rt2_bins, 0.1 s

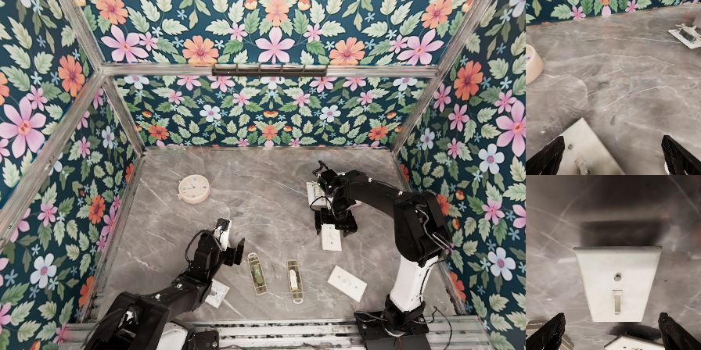R 286 -190 56, -18 4 -98, -18 -98 0, 86. L 291 161 84, 80 -37 -48, -42 -91 1, 91. Camera -108 106 923, 61 -8 -79, -11 -99 2

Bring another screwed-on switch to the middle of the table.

0 129 128 127 128 128 128 14 128 128 128 128 128 128 0
